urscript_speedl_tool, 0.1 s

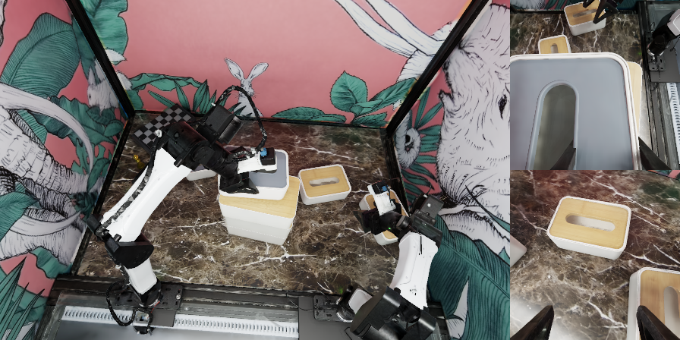R 373 817 345, -30 70 65, 92 2 40, 74. L 15 637 340, 64 76 -4, -3 -2 -100, 46. Camera 988, 2 86 51, 100 -3 0

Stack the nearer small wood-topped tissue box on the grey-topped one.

speedl(in_tool([-0.072, 0.097, 0.045, -0.28, 0.03, 0.23]), a=5) # right
rq_move(55) # right
speedl(in_tool([0.009, -0.006, 0.019, -0.06, 0.02, 0.09]), a=5) # left
rq_move(255) # left
